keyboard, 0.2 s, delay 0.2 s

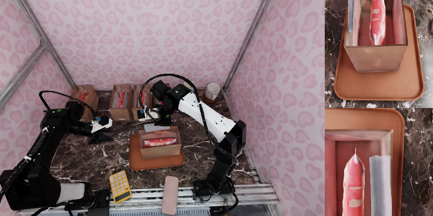R -23 645 401, -37 93 3, -16 -10 98, 6. L -231 649 339, 78 62 8, 11 -1 -99, 39. Camera 881, 1 79 61, 100 -1 0

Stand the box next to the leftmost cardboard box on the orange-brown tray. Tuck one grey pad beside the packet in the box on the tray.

R> d2 f27 s1 x4
